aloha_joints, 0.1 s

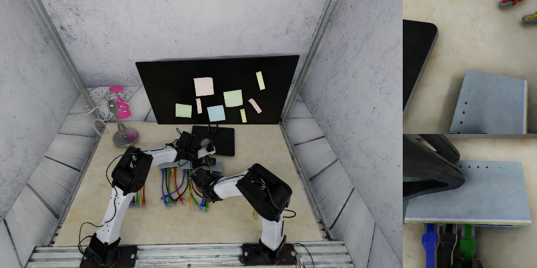R joints 47 106 46 1 36 44, 331 -98 21, 71 -10 -69, -14 -99 0, 6. L joints -34 136 94 -9 39 38, 415 -91 38, 7 -80 -60, -100 -8 -2, 14. Camera -146 -47 877, 67 -1 -74, -1 -100 -1
[-0.587, 2.365, 1.646, -0.158, 0.684, 0.656, 0.16, 0.820, 1.851, 0.805, 0.011, 0.624, 0.770, 0.06]

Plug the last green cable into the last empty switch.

[-0.592, 2.373, 1.640, -0.177, 0.670, 0.649, 0.16, 0.808, 1.860, 0.815, 0.025, 0.619, 0.760, 0.00]
